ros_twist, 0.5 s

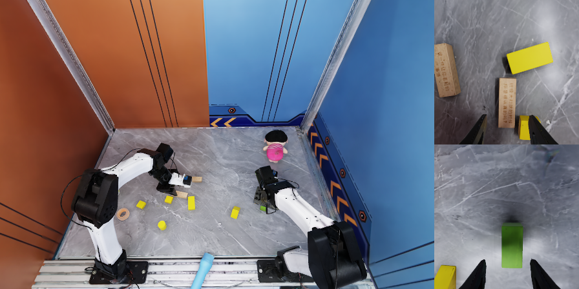R 256 -265 68, 33 -8 -94, -32 -95 -3, 52. L 317 128 60, -7 -33 -94, -98 22 -1, 48. Camera -129 -65 899, 65 0 -76, -1 -100 -1

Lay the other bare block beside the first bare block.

right_twist: {linear: {x: -0.001, y: 0.000, z: 0.002}, angular: {x: 0.00, y: -0.01, z: -0.01}}
right_gripper: {position: 0.053}
left_twist: {linear: {x: -0.001, y: 0.000, z: -0.001}, angular: {x: 0.00, y: 0.00, z: 0.00}}
left_gripper: {position: 0.049}
